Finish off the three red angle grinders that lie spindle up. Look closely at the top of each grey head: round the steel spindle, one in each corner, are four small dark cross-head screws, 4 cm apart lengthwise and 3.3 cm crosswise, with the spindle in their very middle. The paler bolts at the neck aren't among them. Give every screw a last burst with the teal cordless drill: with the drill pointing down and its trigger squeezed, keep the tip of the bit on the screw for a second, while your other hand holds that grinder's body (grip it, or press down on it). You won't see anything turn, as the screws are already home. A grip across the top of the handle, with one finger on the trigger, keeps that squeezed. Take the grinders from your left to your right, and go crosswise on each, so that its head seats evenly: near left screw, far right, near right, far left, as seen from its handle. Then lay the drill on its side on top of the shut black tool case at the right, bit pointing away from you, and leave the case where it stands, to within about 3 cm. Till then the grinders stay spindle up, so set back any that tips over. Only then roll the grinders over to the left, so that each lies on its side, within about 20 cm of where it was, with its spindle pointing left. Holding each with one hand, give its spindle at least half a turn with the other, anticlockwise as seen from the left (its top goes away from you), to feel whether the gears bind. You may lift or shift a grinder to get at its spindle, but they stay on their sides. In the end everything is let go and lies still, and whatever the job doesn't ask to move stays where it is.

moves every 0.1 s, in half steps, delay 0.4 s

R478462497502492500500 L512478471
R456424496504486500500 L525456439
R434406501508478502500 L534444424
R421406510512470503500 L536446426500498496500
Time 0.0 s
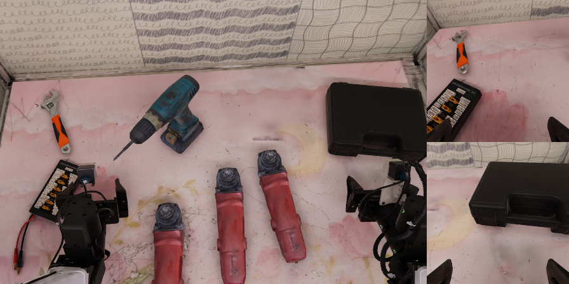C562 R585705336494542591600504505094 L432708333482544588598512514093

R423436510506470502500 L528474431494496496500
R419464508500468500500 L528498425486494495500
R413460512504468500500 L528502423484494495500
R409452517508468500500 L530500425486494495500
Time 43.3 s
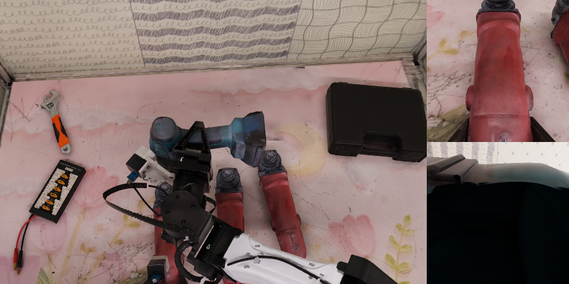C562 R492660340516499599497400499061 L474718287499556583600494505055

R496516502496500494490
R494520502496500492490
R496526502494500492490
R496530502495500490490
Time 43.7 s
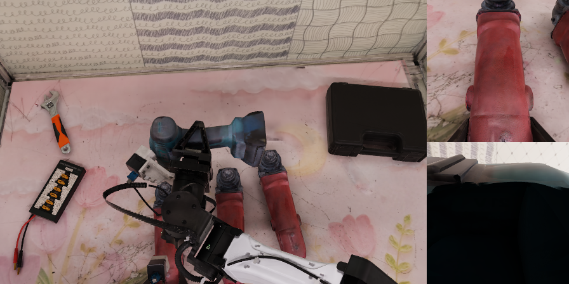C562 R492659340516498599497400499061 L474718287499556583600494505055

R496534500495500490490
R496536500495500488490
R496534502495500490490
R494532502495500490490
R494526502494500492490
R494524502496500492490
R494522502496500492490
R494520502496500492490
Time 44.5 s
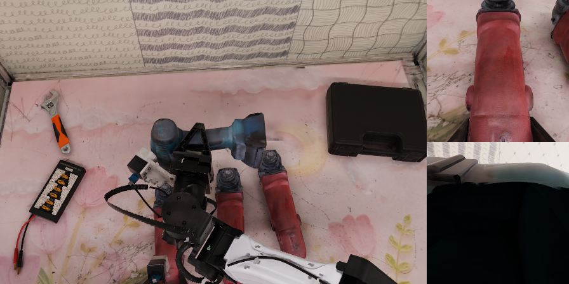C562 R493661340516499599496400499061 L474718287499556583600494505055

R494518502496500494490
R494514502496500494490
R494510502
R494506504498500496490
R492506504
R492506502
R494506502
R494506502
R494506504
R494506502
R494506502
R494506502
R494506502
R494506502
R496506502
R498504500
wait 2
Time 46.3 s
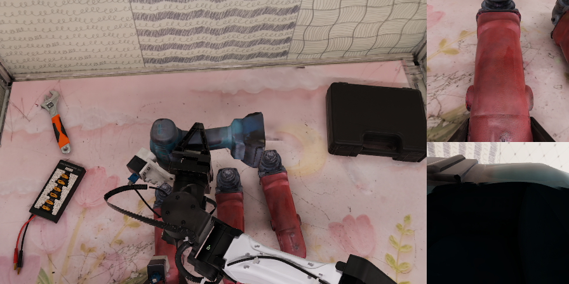C562 R492661340516499599495400500061 L474718287499556583600494505055

R508488502502502502490
R516470505504504504490
R524454505506504508490
R532436504507504512490
R536422500509504516490
R540408496511504519490
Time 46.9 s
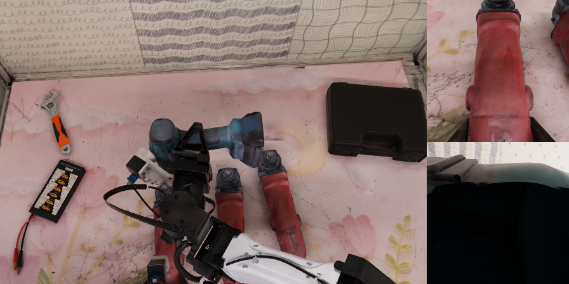C562 R492661340516499599495400500061 L474718287499556583600494505055

R544398494511504521490
R546390492513504523490
R543398488513504523490
R537412486511502521490
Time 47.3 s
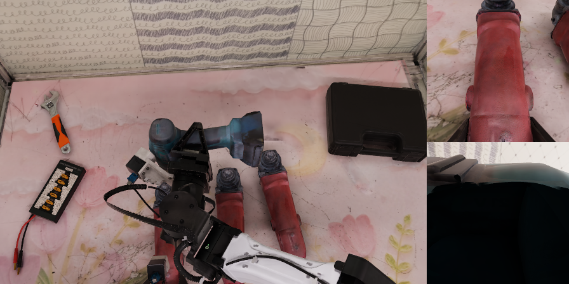C562 R492661340516499599494400500061 L474718287499556583600494505055

R529430481509500516490
R521442473507498514490
R516452467505496510490
R512462459504494508490
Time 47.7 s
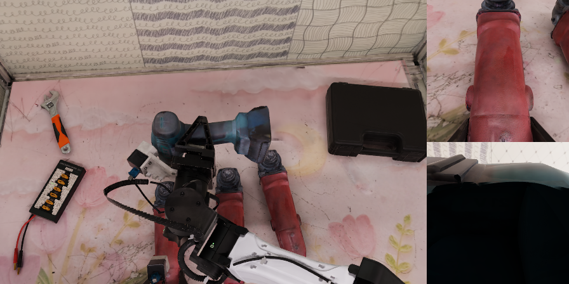C562 R494654340517497599498400498061 L474718287499556583600494505055

R504472452502492506490
R502482452502490504490
R502488458500492502490
R506492464500492502490
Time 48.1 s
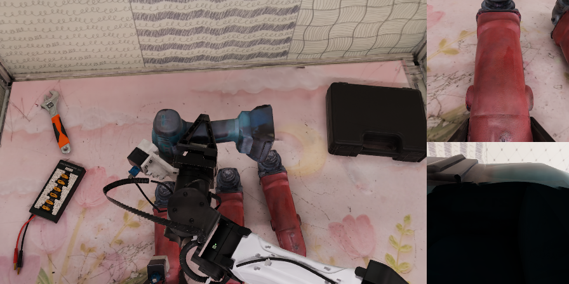C562 R494652338516497599499400497061 L474718287499556583600494505055

R511482475502496504490
R515484481502498504490
R515484487
R517482489502498506490
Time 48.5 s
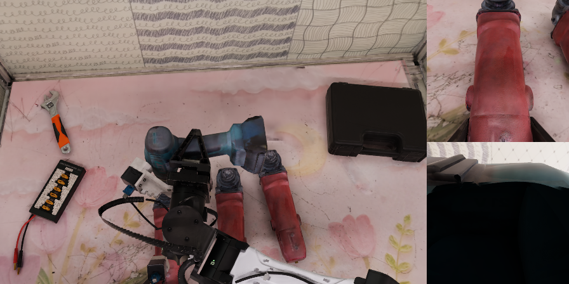C562 R491654332511498599496400499061 L474718287499556583600494505055

R516488493502500504490
R516492495
R516492497
R518496499500500504490
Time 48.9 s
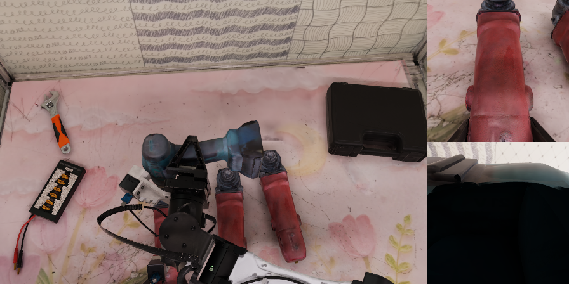C562 R490656331510499600494400500061 L474718287499556583600494505055

R518500501500502502490
R518502503
R518504503
R516504503
R514506501
R514506501
R514506501
R514506501
R514506501
R514502501
R512494501
R510484503502502506490
R506480500504500506490
R506480498502500506490
R504482498
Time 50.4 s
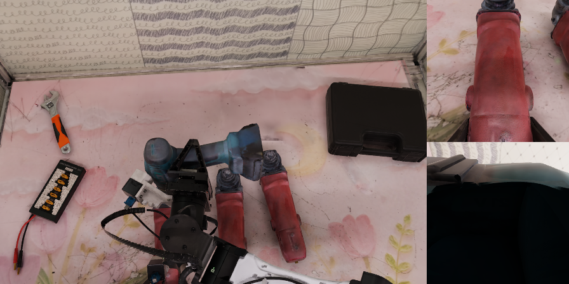C562 R491659331510500600492400501061 L474718287499556583600494505055

R504484498
R504486498
R502490498
R500496498
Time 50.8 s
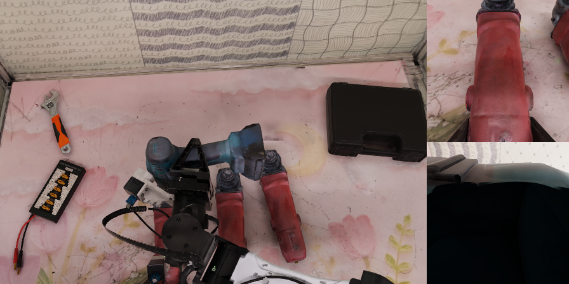C562 R491659331510500600493400501061 L474718287499556583600494505055

hold
R498506500
R498506500
R498504500
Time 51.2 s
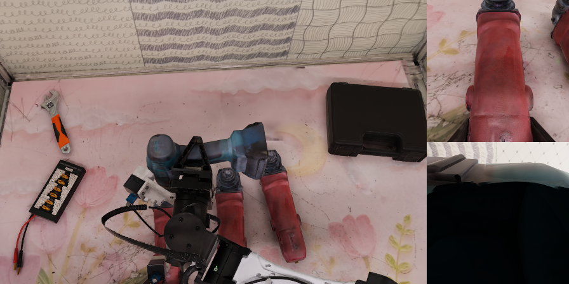C562 R492657331510499600496400500061 L474718287499556583600494505055

hold
hold
hold
R496504500
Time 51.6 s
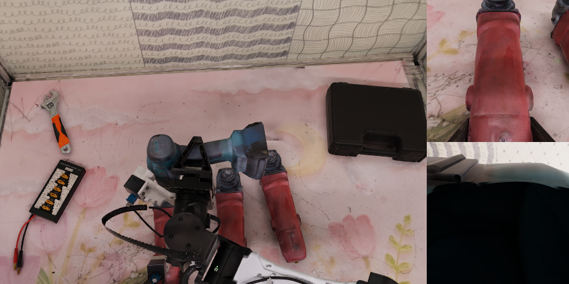C562 R492657331510500600495400500061 L474718287499556583600494505055

R492506500
R490510499
R488514501500500498490
R488516503
R486520503
R486524503498500496490
R486526505
R486530507
R484530507
R484534505498500494490
R482538505498500492490
R482544505496500492490
R484548505497500490490
R486548505497500490490
R486548505497500490490
R486548505497500490490
R486548503497500490490
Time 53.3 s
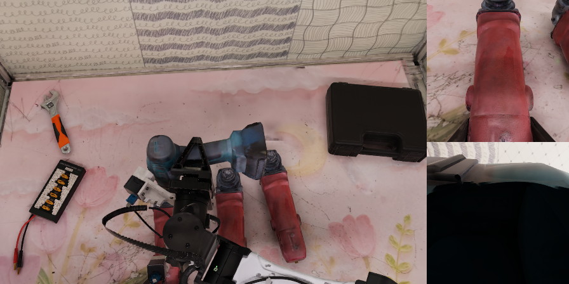C562 R492658331510500600494400501061 L474718287499556583600494505055

R488546503497500490490
R488542503496500492490
R488538503496500492490
R488538503498500492490
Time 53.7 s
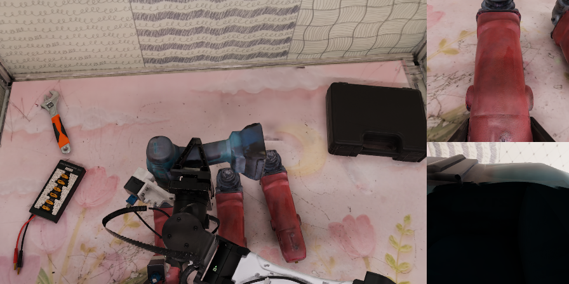C562 R491659331510500600493400501061 L474718287499556583600494505055

R490530503
R492518504500500496490
R492510504500500500490
R492506504
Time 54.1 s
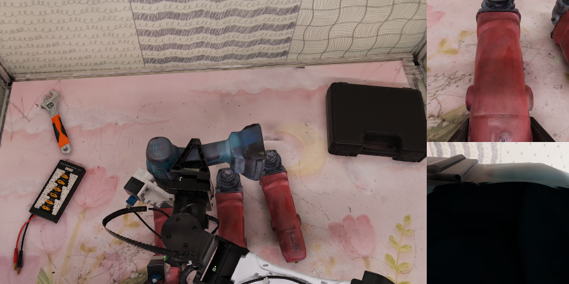C562 R491660331510501600492400501061 L474718287499556583600494505055

R492506504
R492506504
R492506504
R490506501
R492506502
R494508502
R496508502
R498508502
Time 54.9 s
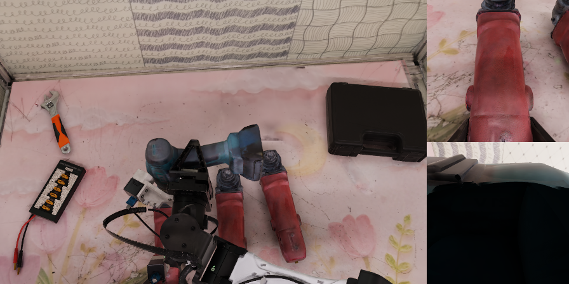C562 R491661331510501600491400501061 L474718287499556583600494505055

R498506500
R500506500
R500506500
R500504500
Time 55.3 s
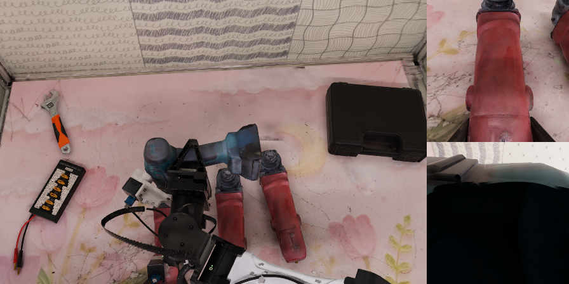C562 R490661332510500600492400501061 L474718287499556583600494505055

R500504500
R500504500
R500504500
R500504500
R500504500
R500504500
R504498498500500500490
R510490497502500502490
R510488497
R510486497
R510484495
R512480495502500504490
R514476495
R516474497504502506490
R522454493506502508490
R531436490507502512490
R537420488507500514490
R543406484509500518490
R545396482511500521490
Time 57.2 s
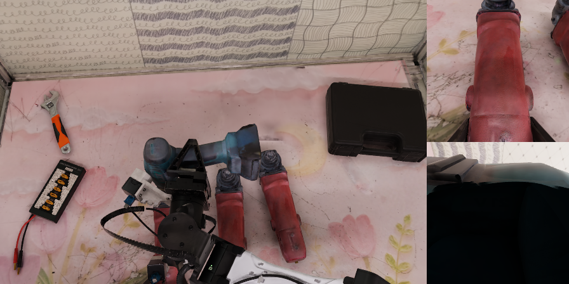C562 R490661332510500600492400501061 L474718287499556583600494505055

R545398482511502521490
R537416490509502518490
R530432496507502514490
R522446505507504512490
R515450515507504512490
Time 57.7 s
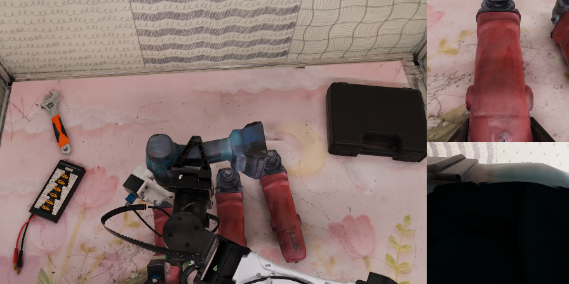C562 R492655331510499600496400500061 L474718287499556583600494505055

R505456522507506512490
R492464530507506512490
R476488529506504508490
R469506526
